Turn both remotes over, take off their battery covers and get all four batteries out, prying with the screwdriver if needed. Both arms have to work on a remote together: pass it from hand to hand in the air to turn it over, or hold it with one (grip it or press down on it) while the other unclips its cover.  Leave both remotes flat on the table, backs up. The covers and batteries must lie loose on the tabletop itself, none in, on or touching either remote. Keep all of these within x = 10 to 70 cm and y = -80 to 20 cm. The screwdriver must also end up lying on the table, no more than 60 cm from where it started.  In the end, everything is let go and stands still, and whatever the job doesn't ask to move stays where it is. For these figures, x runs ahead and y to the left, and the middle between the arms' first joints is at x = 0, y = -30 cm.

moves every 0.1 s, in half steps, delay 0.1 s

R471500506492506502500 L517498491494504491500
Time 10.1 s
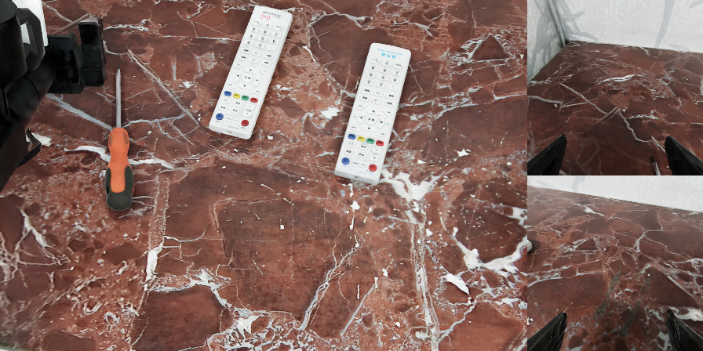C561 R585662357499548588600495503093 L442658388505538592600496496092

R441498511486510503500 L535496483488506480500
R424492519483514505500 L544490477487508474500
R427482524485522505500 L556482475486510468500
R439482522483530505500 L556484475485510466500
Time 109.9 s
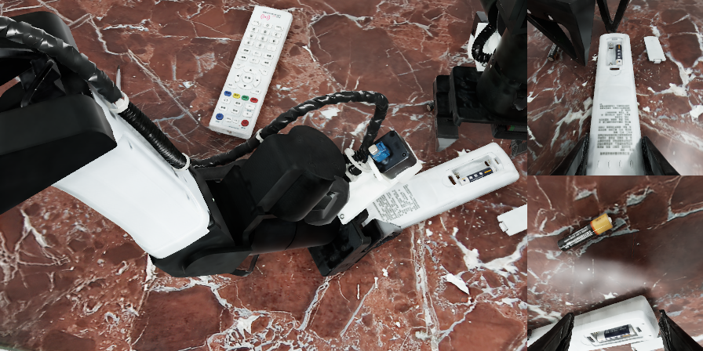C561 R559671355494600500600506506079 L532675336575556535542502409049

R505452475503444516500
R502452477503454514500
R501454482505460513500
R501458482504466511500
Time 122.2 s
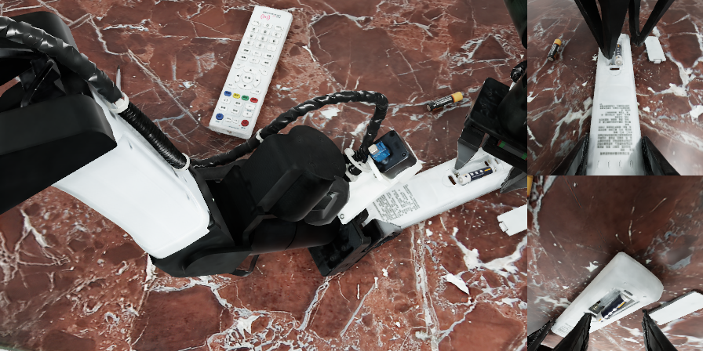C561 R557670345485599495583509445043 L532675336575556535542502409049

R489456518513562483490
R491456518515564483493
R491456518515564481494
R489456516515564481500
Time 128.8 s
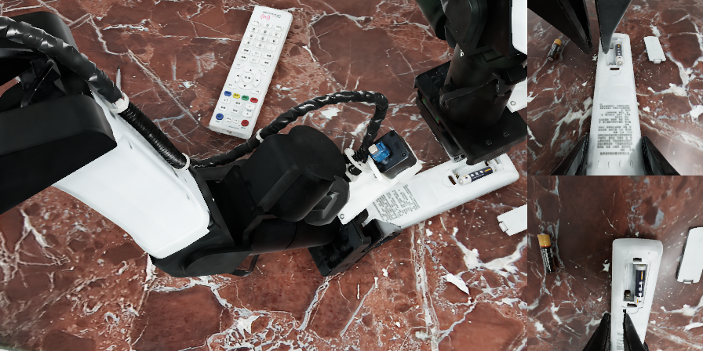C561 R550664353509599508544503410012 L532675336575557535542502409049

R525494544499506482507
R523492546499506484500
R520488549504506487500
R522504528502504489507
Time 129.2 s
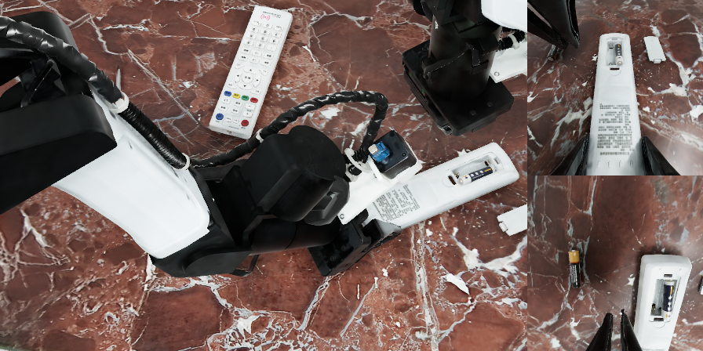C561 R550667362516598508543500410009 L532675336575557535542502409049

R524512508500504492500
R522518506501504494500
R519522504501504496507
R519522502
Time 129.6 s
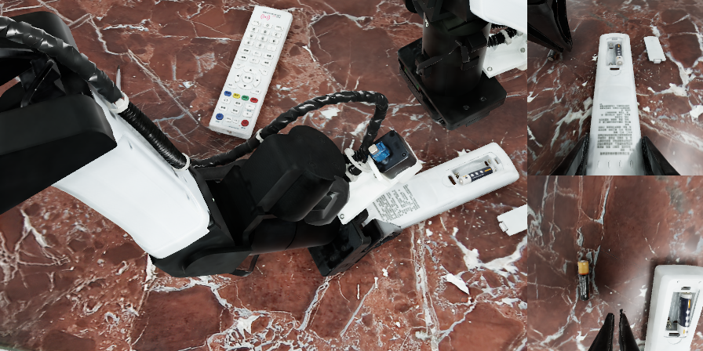C561 R551670362518598508543499410006 L532675336575557535542502409049

R519512502
R517508503502504498507
R517508503
R518510501
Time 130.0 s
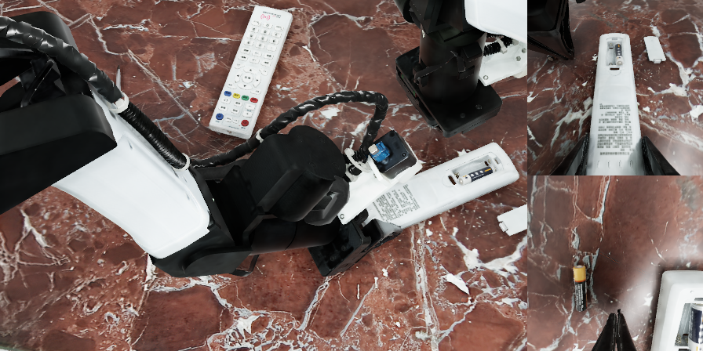C561 R551673363518598508543500410002 L532675336575557535542502409049

R518514499499504496507
R518512499
R518506499
R518500499499504496507
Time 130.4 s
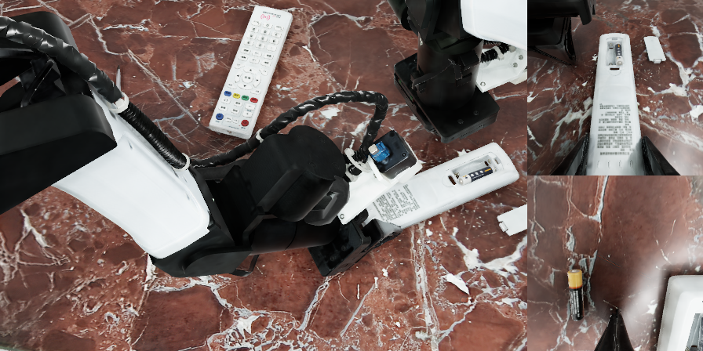C561 R551676363518598508543499410000 L532675336575557535542502409049

R518496499
R518496499
R518496499
R518496499
R518496499
R516496499
R507496497
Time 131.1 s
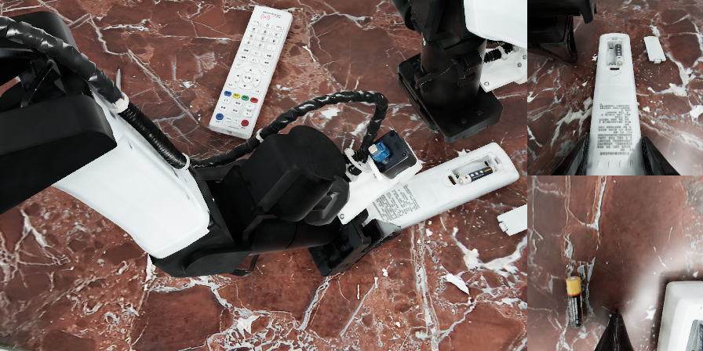C561 R553676363520598508542499409000 L532675336575557535542502409049

R497496496
R495498497
R495496497
R495496497
R498498498
R498498498
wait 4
R500468498499500504514
R500440498498500509506
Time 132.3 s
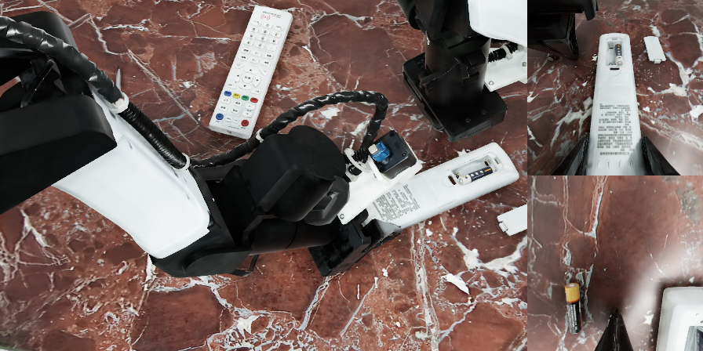C561 R554675362521598506541497409006 L532675336575557535542502409049

R496428480497500515510
R490416471500500520507
R493430454502500522517
R495458444499498518510
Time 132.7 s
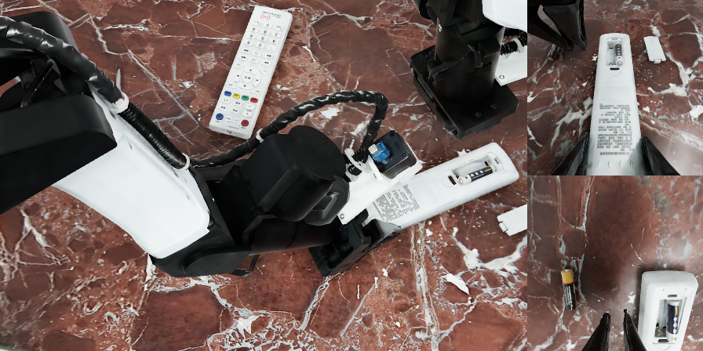C561 R554667358515599505541498409019 L532675336575557535542502409049

R496484446495498517505
R492492469499498515500
R490494482501498514500
R490490490505498513500
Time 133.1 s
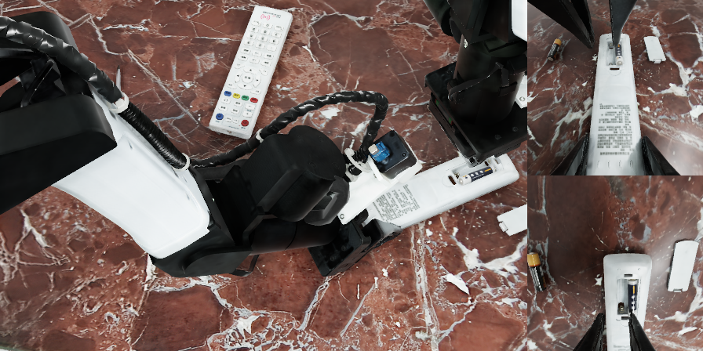C561 R555667349512599500541495409024 L532675336575557535542502409049

R490490492507498513500
R489490496509498513500
R489490498509498513500
R490490500508498511500
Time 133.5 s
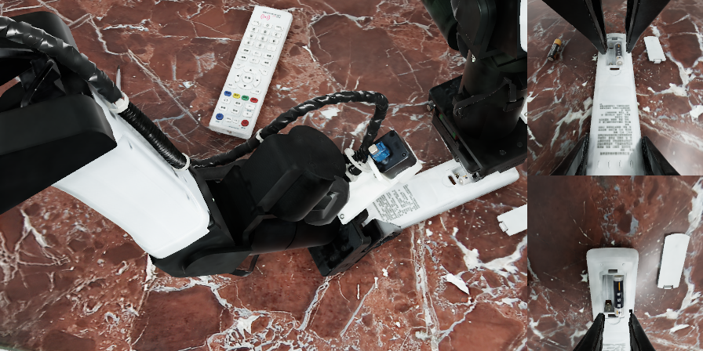C561 R555667345510600499541495409024 L532675336575557535542502409049

R489490498506498511500
R490490502506498511500
R489488506508498511500
R490488510508498509500
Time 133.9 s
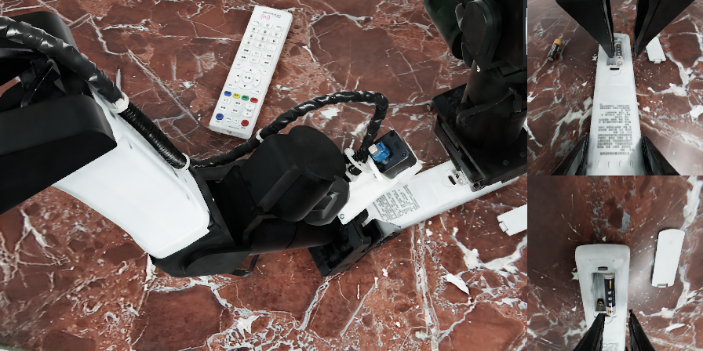C561 R555668343508600499541496409024 L532675336575557535542502409049

R490488512508498509500
R490488514508498509500
R490488512508498509500
R492488512505498507500
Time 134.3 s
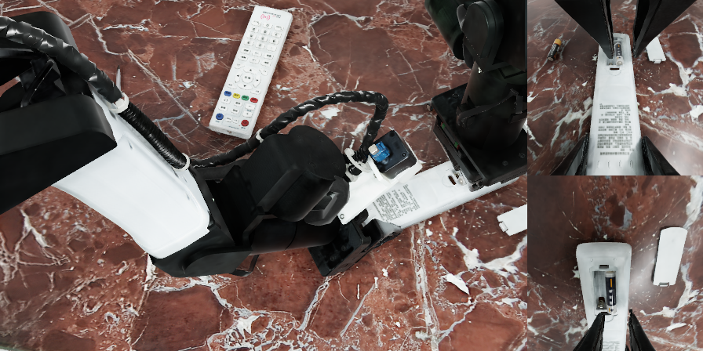C561 R554667344506600500541498409024 L532675336575557535542502409049

R495492507
R497496505
R499498504
hold
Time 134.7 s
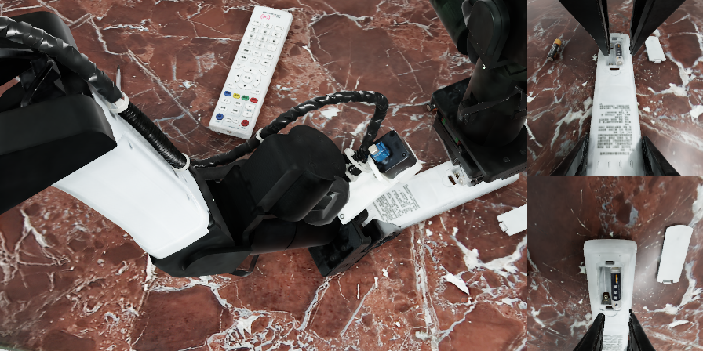C561 R554667344504600501542499409024 L532675336575557535542502409049

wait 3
R498498502
R499498504
R499498504
R499498504
hold
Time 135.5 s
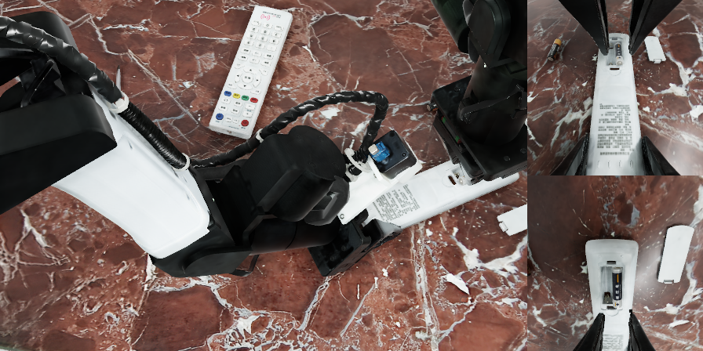C561 R553666345504600502542500409024 L532675336575557535542502409049

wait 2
R502510500
R504516499
R504522497500502498500
R505528495
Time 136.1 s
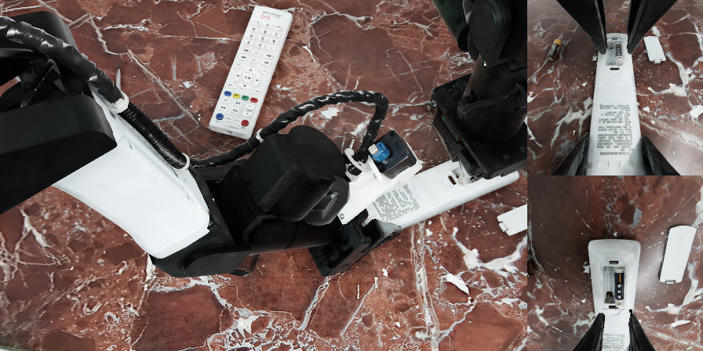C561 R553666346503600503542501409024 L532675336575557535542502409049

R508532490495502497500
R510536488493502497500
R510538486493502497500
R510538486491502496500
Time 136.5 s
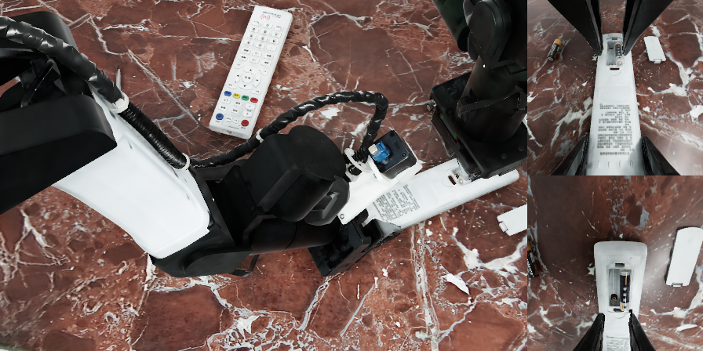C561 R553667347503600505541503409024 L532675336575557535542502409049

R507534484491502496500
R507530484491502496500
R507528484491502496500
R507528484491502496500
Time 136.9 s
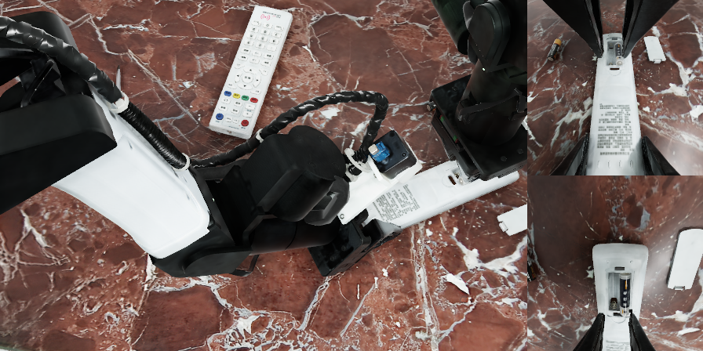C561 R553668347503600505541503409024 L532675336575557535542502409049

R507528484491500496500
R507524484493500497500
R506516489
R503506495
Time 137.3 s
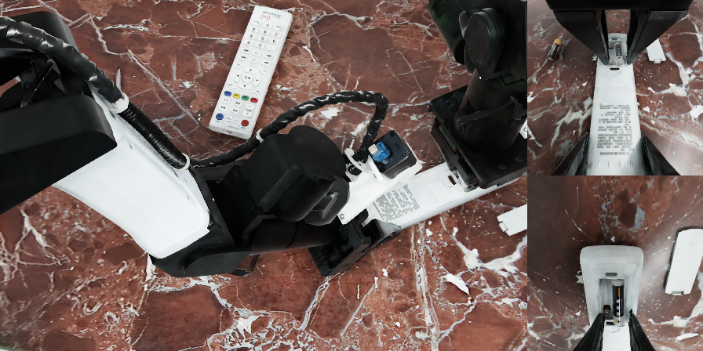C561 R554671345504600501541499409024 L532675336575557535542502409049

hold
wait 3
R502502500500500498495
R502502498500500498495
R502502500500500498492
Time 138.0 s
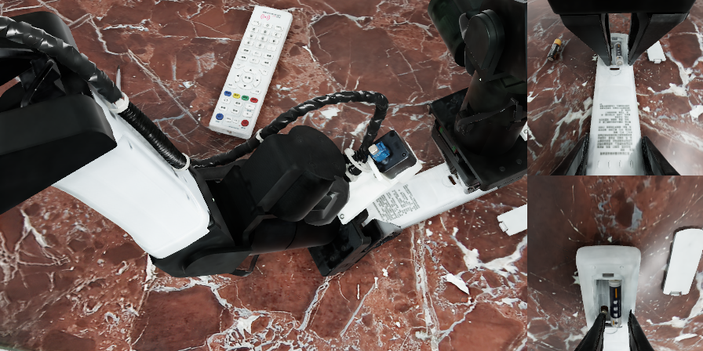C561 R554671344504600501541499409020 L532675336575557535542502409049

R500502502502500500492
R499502504502500500492
R499502504502500500493
R500504500500500500495
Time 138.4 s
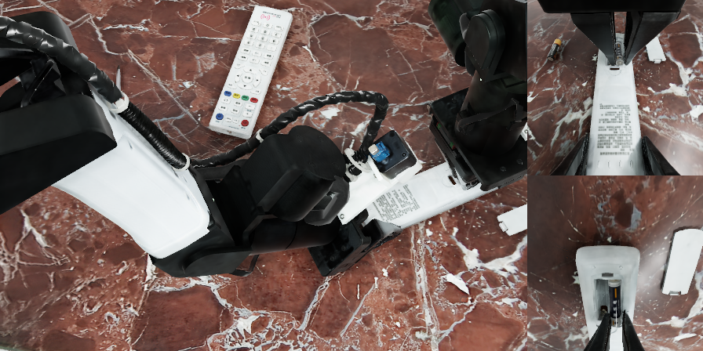C561 R554671345504600501541499409010 L532675336575557535542502409049

R500504500500500500495
R502504500500500498495
R502504500500500498495
R502504500500500498506
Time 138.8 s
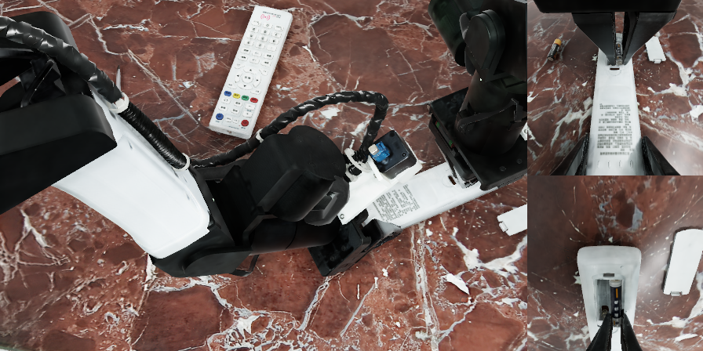C561 R554671345504600501541500409009 L532675336575557535542502409049

R502502500
R502502500
R500502500
R502502500
R502502500
R502504500
R502502500
R502502500
R502504500
R500502500
R502502500
R502504500
R498490498
R495478497
R491456508502500491500
R488436525507502484500
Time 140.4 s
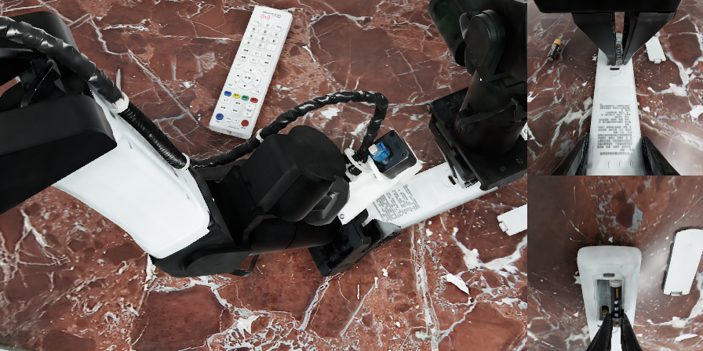C561 R554670345505600502541499409009 L532675336575557535542502409049

R494438554508502480500
R501454577510502480500
R506476554503502485500
R510490551501500484500
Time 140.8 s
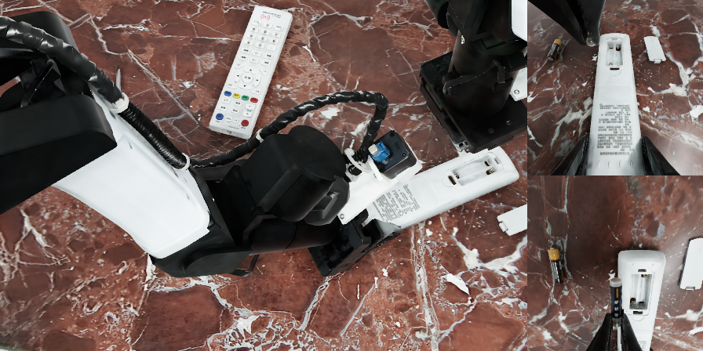C561 R553666355512599507541501409009 L532675336575557535542502409049

R510488551501500485500
R506484554504500489500
R506498533505500493500
R507508515
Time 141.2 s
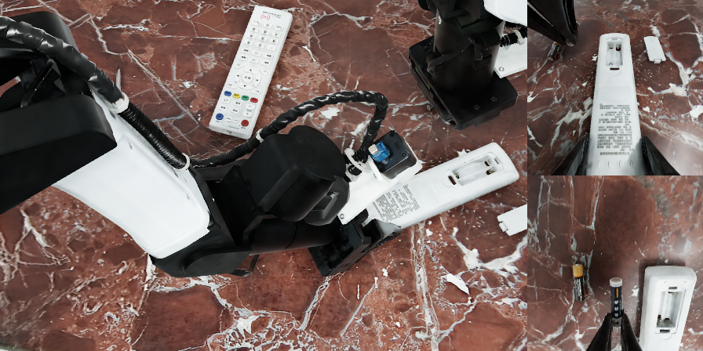C561 R553668362518598507540499409009 L532675336575557535542502409049

R504514511
R503520507
R503520507
R502508508
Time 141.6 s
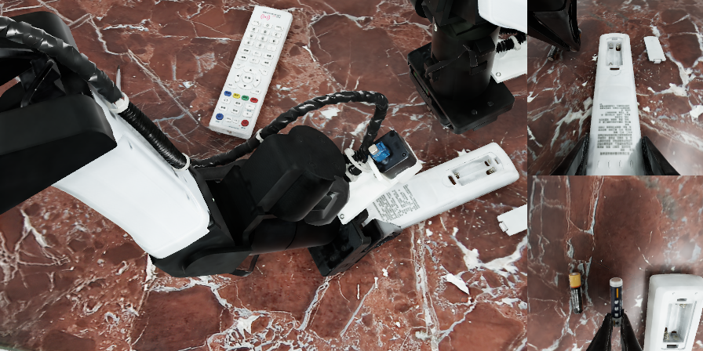C561 R554672362519598506540498408009 L532675336575557535542502409049

R502504510
R502504508
R503506506
R503510504
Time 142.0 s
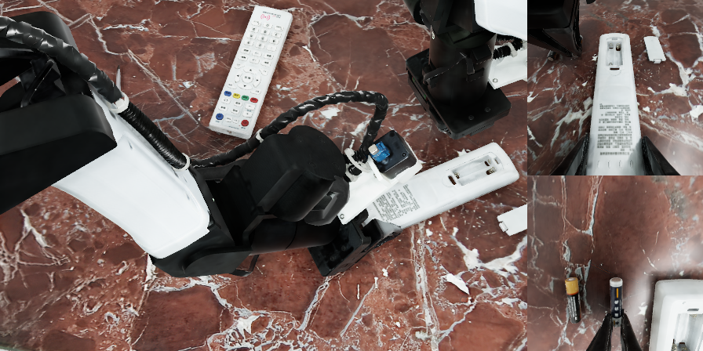C561 R554674362519598507540499408009 L532675336575557535542502409049

R503508504
R501502506
R501502506
R501502504
R501502504
R501502504
R501502504
R501502504
R501502504
R501502504
R501502504
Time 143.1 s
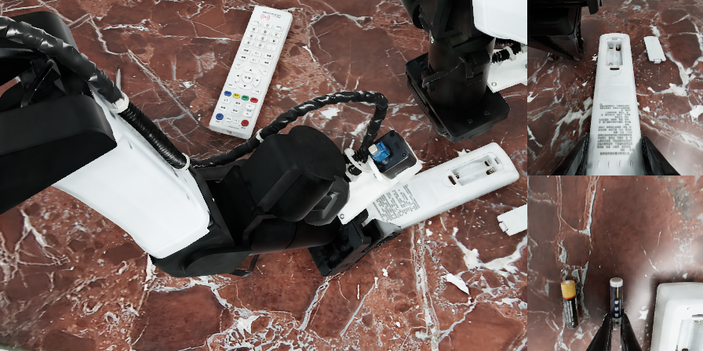C561 R554675362519598507541499409009 L532675336575557535542502409049

R501502504
R501502504
R501502504
R500498502500500498523 L500498500500500500522
R500496500500500498523 L500496500500500500522
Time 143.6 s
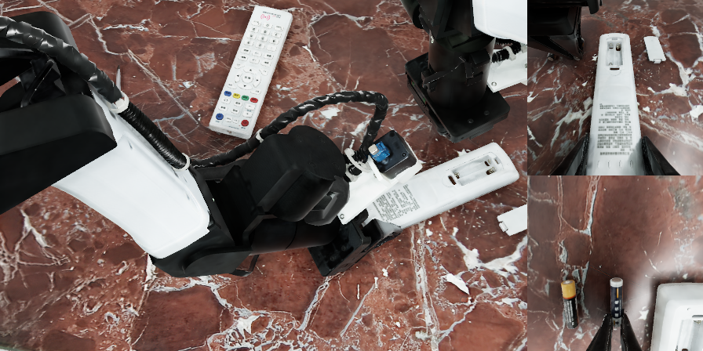C561 R554676363520598507541499409018 L532675336575557535542502409050

R497490496500500500513 L500496500500500500519
R495490495 L507488503
R490446492501500506500 L481454498503498495500
R487402486504498509500 L458420492502496498500
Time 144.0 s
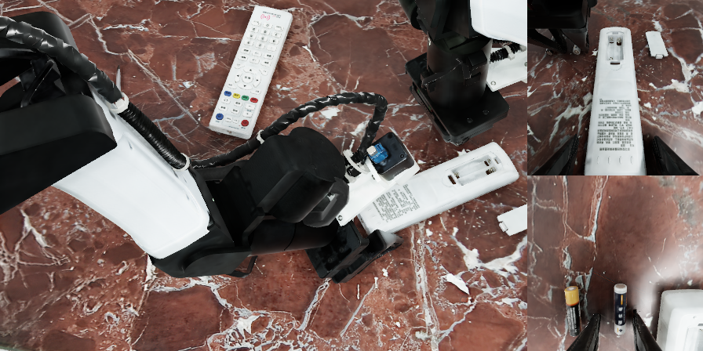C561 R554676364521597509541499409031 L531676336573559535543501410069

R474396483514496518500 L443408513498484498500
R461392479524492528500 L457398543499474494500
R461406477526492530500 L475418558500472492500
R453424477527490535500 L471436573497466496500
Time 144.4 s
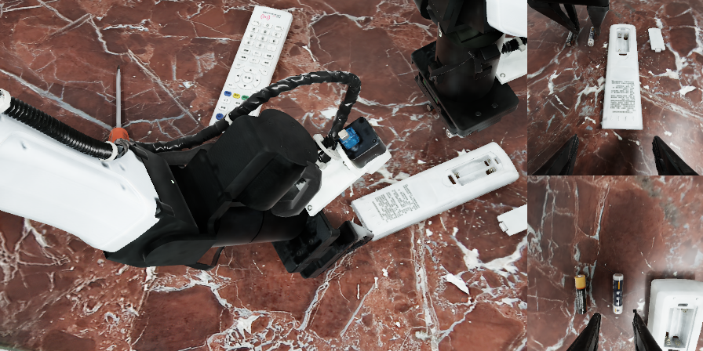C561 R554667361517597515541507409031 L520668336566565537549499413069

R440438483532488541500 L475430580497462496500
R442446485527488535500 L490424573502468489500
R435438490532488541500 L487418580506464489500
R430430495539486543500 L479424583504460491500
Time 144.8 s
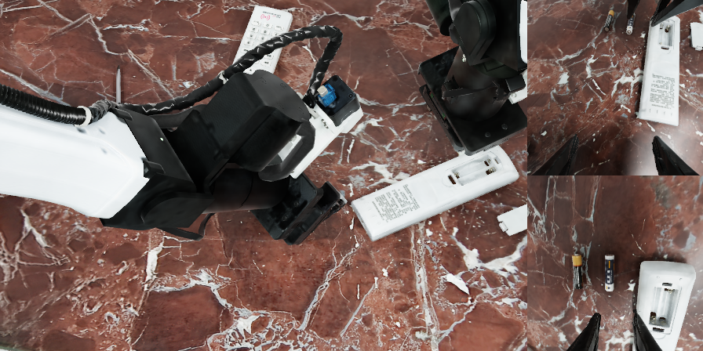C561 R550666357504596527542523412031 L513667344554573542563498423069

R440436493532488537500 L488428574506468489500
R434430494536486540510 L483426583506464489507
R428428498541486545510 L478428586504460491507
R439438491532488539505 L488430576508468488500
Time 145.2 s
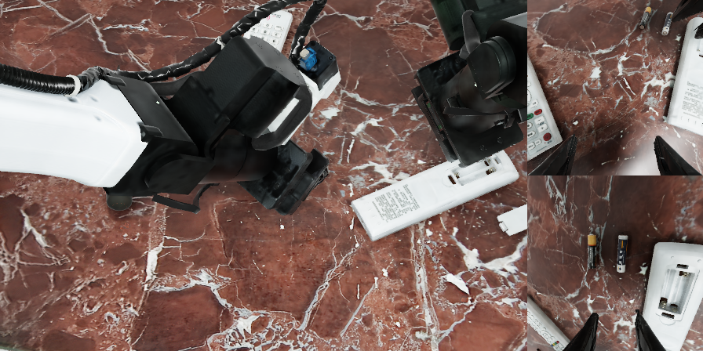C561 R546664354492592538543538418041 L507665353543577547575498434076

R434430494537488542507 L483434583508464490500
R427422502542486547507 L476448584505462495500
R427424490544486549510 L467454594504456497505
R427420494542486549507 L469460594504458497505
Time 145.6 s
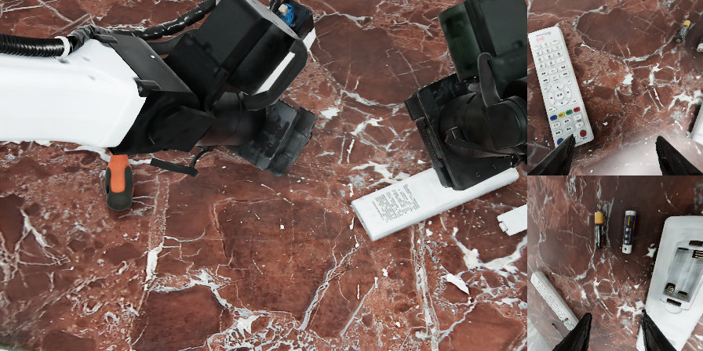C561 R542663352481586548540551424050 L502662361533580550584498446078

R429416503541486545500 L472468579504464497500
R440422507533488536500 L487468560507474497500
R446424506531488533507 L495464556511478494500
R449426502526488532507 L498462555513480493500
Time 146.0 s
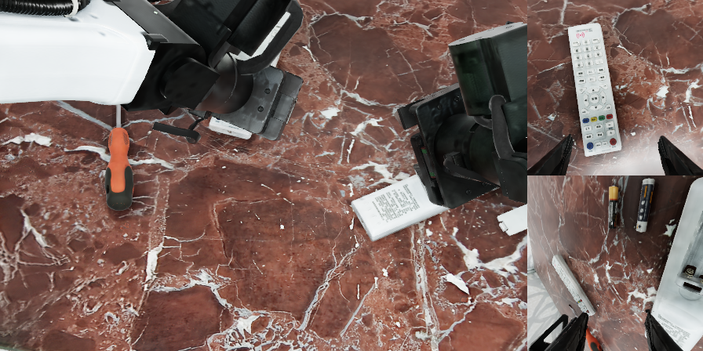C561 R538661351471577557536564432057 L497664367523584550591500458080

R453430497526488532500 L497462560513480493500
R453430497524488530500 L497460560513482491500
R455432499524488528500 L500462555515484491500
R455430499521488526500 L502460555515484491500
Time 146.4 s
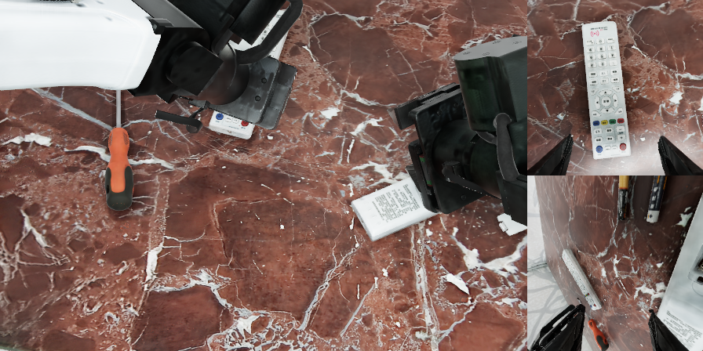C561 R536660351466572561533570436060 L494664370518585549593501464080

R457430498521488526500 L504462554515484493500
R456430496521488526500 L503460557515484493500
R460434495521488524500 L504460552517486491500
R463436497518488521500 L507460546517490491500
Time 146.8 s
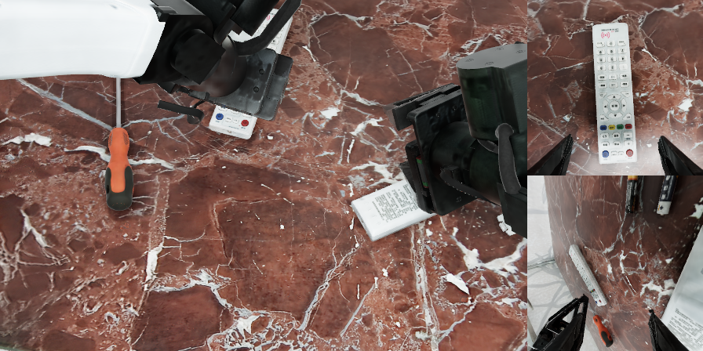C561 R535659350462568563530573439060 L493665372515586549595502468080

R465436499516488519500 L510460541517492491500
R465436499514490518500 L514460540517492491500
R467438496514490518500 L514458540518492490500
R467438496514490518500 L514458542518494490500
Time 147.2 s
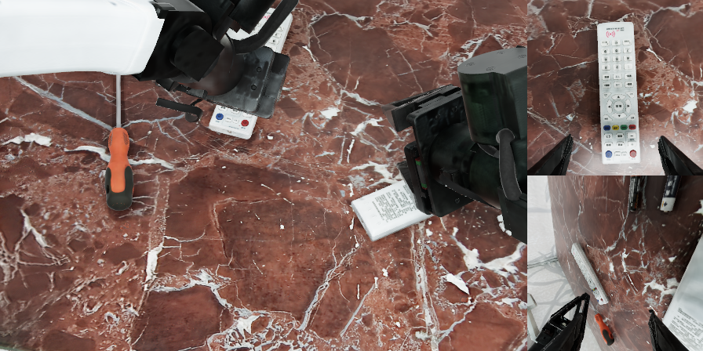C561 R534658350461566564530575440060 L492664372514586549595502469080

R473444499513492516500 L513462536517494491500
R482464501508494511500 L512470528513496491500
R492484500503496506500 L507480517509498494500
R496496501 L506488509506500497500
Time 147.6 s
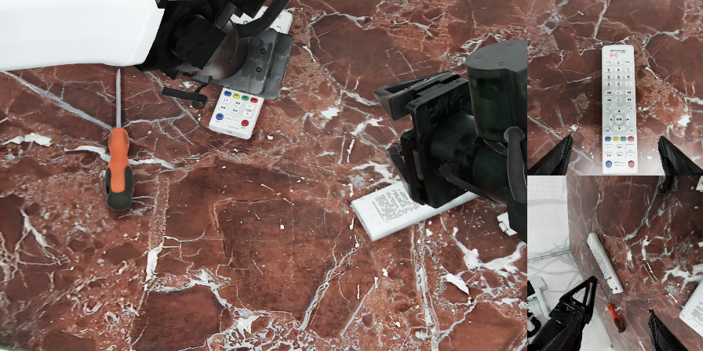C561 R531652350455560566527580446060 L494661377515582555596501472080

L503494504
L502496502
R501498504
R503498504
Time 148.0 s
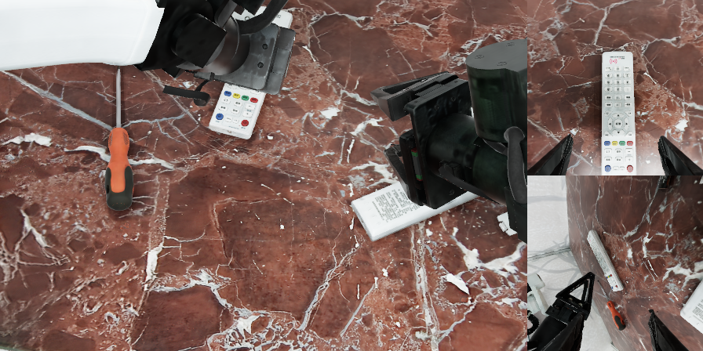C561 R530652350454560565526580446060 L494660377516581556596500472079

R503498504
R501498504
R500498502
R500498502
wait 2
L507524515500500500495
L514544528500500500495
L517558537
L515564534
L512554528
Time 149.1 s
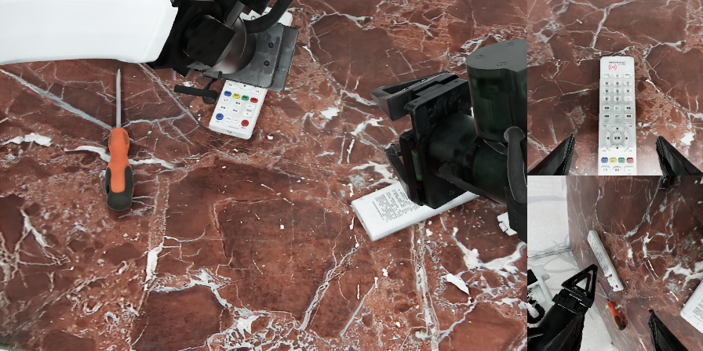C561 R530652350454560565526580446060 L495666382515582556596501473076

L513538526
L512532522
L511528516
L508530511
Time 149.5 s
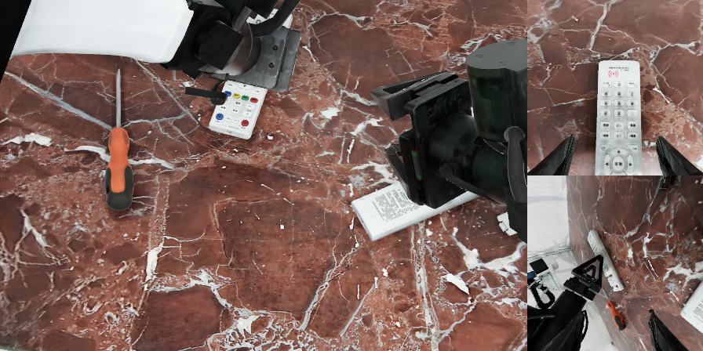C561 R530652350454560565526580446060 L496670386515581557597501474076

L508530509
L508532509
L508534509
L507532507
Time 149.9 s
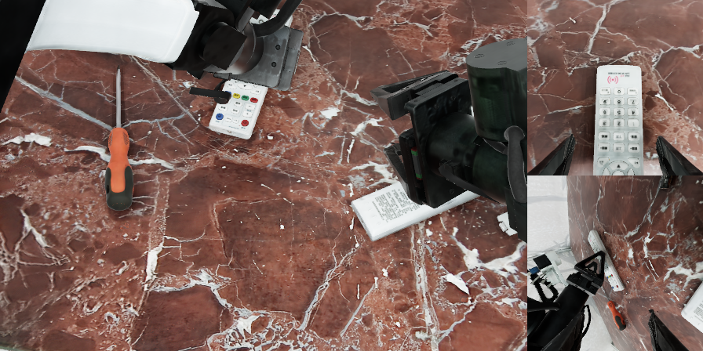C561 R530652350454560565526580446060 L497672387515580557597501474076

L507528503
L506522499
L504520497
L504520497
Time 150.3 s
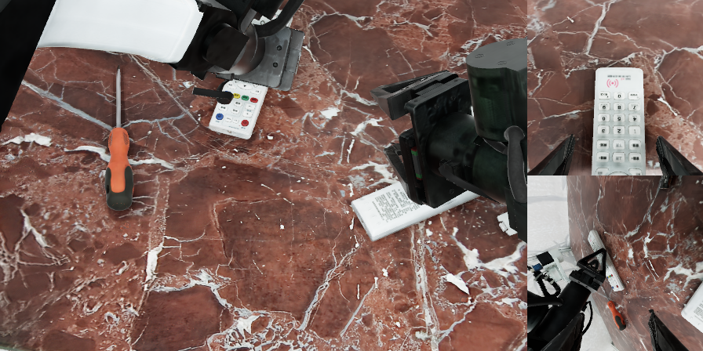C561 R530652350454560565526580446060 L497673388515580558597501474076

L503520495
L503520495494504501500
L503518495
L503512495
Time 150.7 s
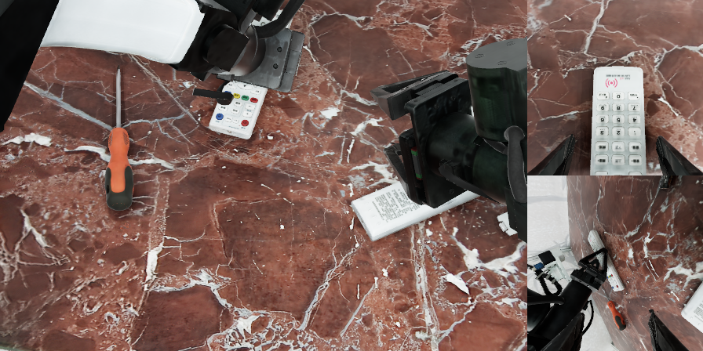C561 R530652350454560565526580446060 L498675388515581556596501473076

L501506496
hold
hold
hold
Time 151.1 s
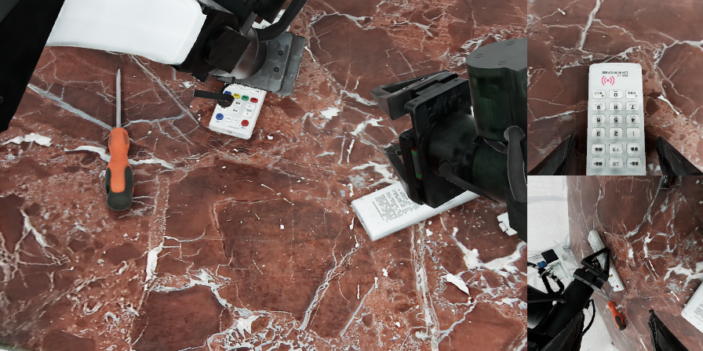C561 R530652350454560565526580446060 L498675388516582556596500472076

L498500498500500500460
L498500498500500500460
L498500498500500500460
L498500498500498500460
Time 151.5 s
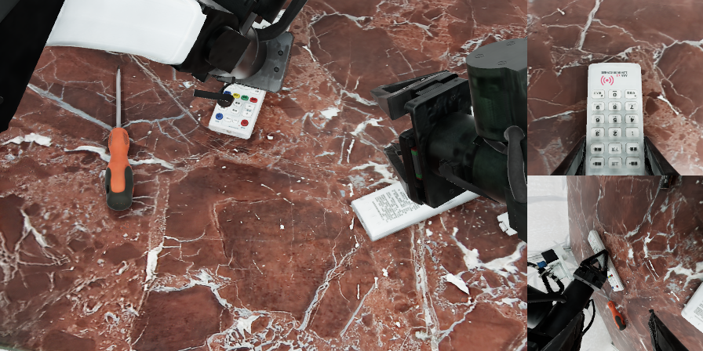C561 R530652350454560565526580446060 L498675388516582556596500472049

L498500498500498500460
L498500498500498500460
R491494496507498507507 L500470498499498496490
R482490491515496513507 L499440496499498494490
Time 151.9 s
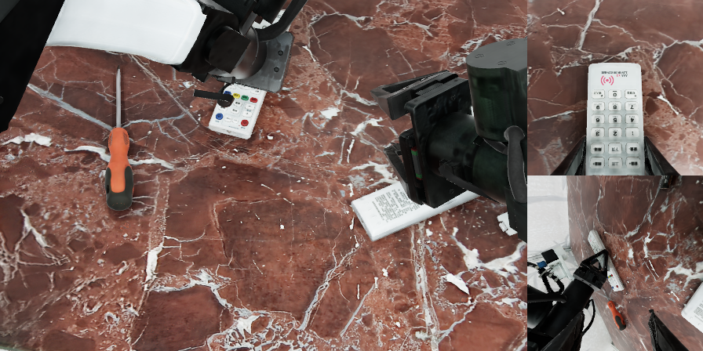C561 R530651350453559566526580447064 L498675388516582556596500472049

R477488484520494521500 L499414496498496490490
R470492471523492526507 L503410493499492476490
R464484470529492533507 L509414494500486459490
R456472472536490538511 L512434489498484449490
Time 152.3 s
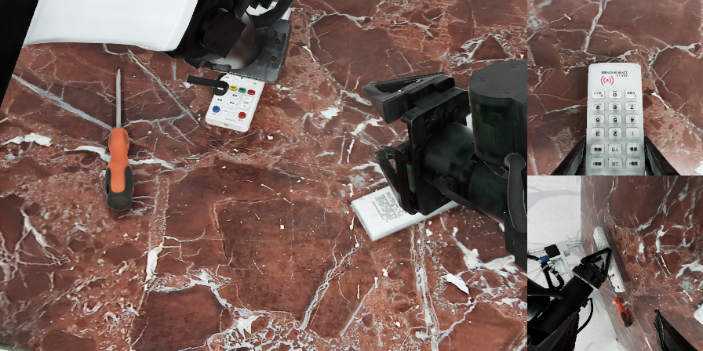C561 R527650348447547571520588457074 L498667387520582554596494474049

R454464474539488541507 L511456484493482444490
R455466476539488543510 L517462482493484442490
R456464474539488543507 L522454490496482438490
R470464479531492535500 L527444493500482435490
